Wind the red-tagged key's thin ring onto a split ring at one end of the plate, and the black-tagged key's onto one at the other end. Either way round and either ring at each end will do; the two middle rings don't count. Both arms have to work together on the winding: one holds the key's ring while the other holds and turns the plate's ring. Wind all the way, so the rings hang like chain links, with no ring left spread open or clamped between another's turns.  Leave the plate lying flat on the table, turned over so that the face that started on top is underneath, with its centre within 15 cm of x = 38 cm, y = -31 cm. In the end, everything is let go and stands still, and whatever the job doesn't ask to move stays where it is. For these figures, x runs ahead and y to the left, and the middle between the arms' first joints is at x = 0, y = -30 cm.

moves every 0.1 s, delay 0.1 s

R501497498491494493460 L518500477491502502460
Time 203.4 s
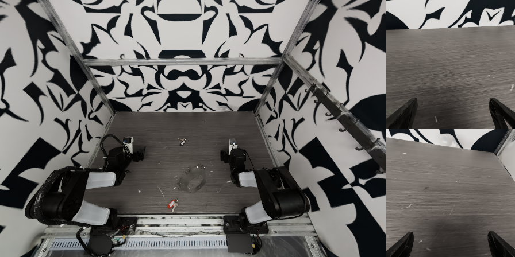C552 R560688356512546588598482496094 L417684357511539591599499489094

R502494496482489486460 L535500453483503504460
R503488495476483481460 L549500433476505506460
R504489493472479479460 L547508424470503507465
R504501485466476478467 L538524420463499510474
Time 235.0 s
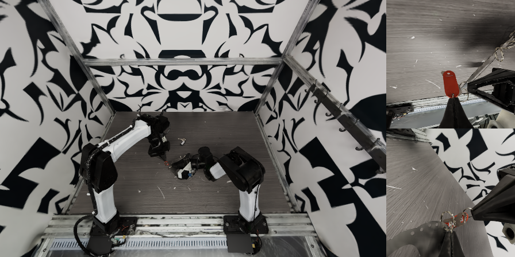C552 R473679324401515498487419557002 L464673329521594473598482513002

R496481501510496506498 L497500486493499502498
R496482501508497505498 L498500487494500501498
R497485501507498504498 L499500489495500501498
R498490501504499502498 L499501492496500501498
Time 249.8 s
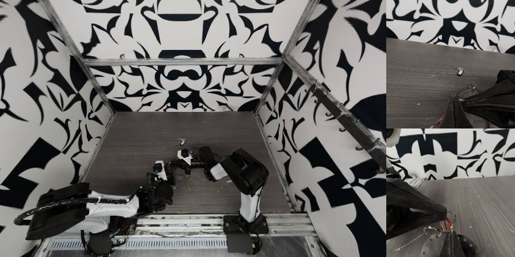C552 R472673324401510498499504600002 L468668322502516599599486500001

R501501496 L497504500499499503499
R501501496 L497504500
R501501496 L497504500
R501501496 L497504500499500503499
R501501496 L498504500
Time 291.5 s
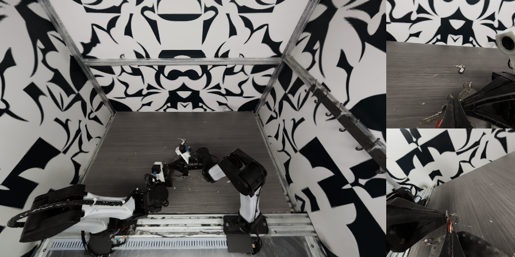C552 R469674321401510495500541591002 L466669321506517598600491495001

L503499500
L503499500
L503499500
L503499500
L502499500
L502499500
L502499500
L502499500
L502499500
L502499500
L502499500
L502499500
L502499500
L502499500
L502499500
L501500500
L500500499500500500499
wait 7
L500500499
hold
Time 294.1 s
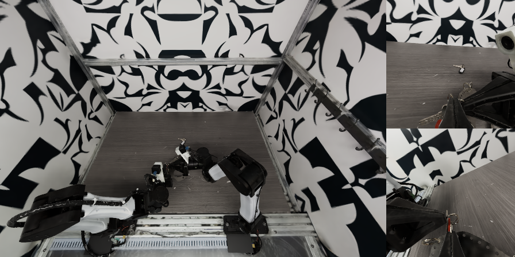C552 R469674321401510495499541591002 L466669321506516598600492496001

hold
hold
hold
hold
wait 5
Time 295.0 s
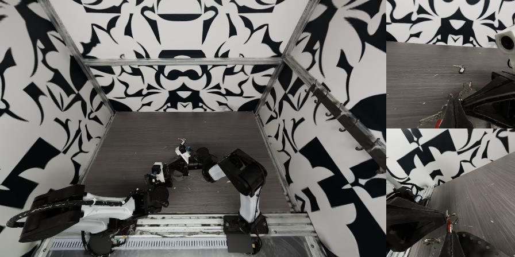C552 R469674321401510494499541591002 L466669320506516598600492496001

hold
L500500500500500500514
L500500500500500500513
L500500500500500500510
L503501500
L504501500
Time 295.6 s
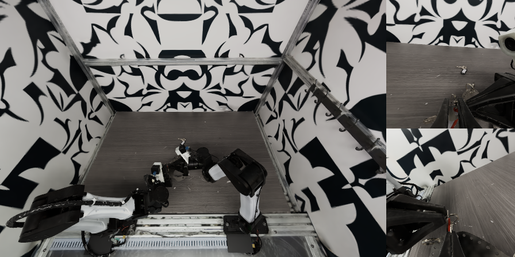C552 R469674321401510494499541591002 L465669321503516599600492498013

L504501500
L504501498
L504500496
L504500494
L503499492
R500499500504499500499 L502498494489502499500
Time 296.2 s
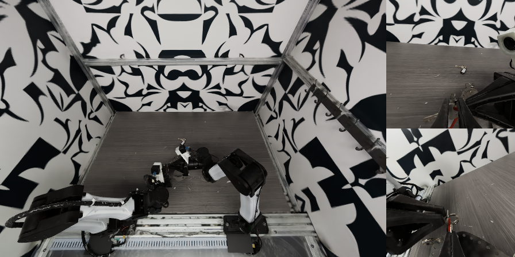C552 R469674321401510494499541591002 L465669320504516599600492497013

R500499500509499500499 L500497496477502499500
R500500500514498500499 L499496499468503498500
R500500500517498500499 L495508498461504502500
R500500500518498500499 L490525494456506508500
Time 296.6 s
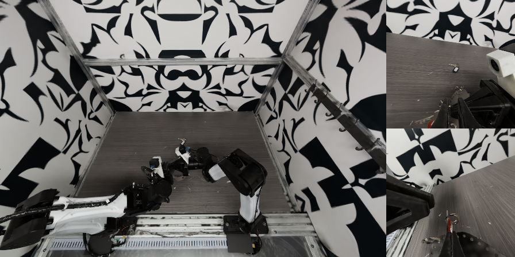C552 R469673321401510495498534594002 L468660321509530595598481497013

R500500501518498500499 L490530490454507509500
R500500501518498500499 L491526488454507506500
R500500501518498500499 L494523488454507504500
R500501500518498500499 L496522487453508504500
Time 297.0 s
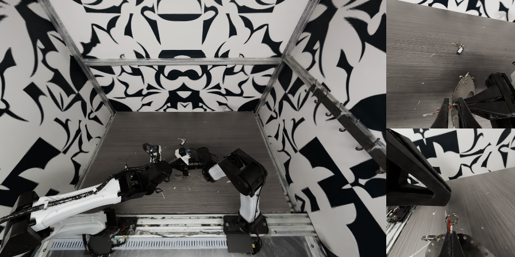C552 R469673321401510495497517599002 L466661323511563577598482501013

R500501499518498500499 L498520486453509503500
R500501499518498500499 L499518484454509501500
R500501499518498500499 L499516483454510500500
R500501499513499500499 L499514481466509501500
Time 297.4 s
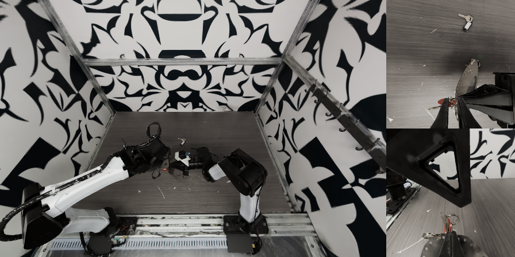C552 R469673321401510495495500600002 L465663326513588545598483506013

R500501499508499500499 L500511480477508501500
R500501499504499499499 L499509479487506501500
L501505485492505500500
L502504492495503500500
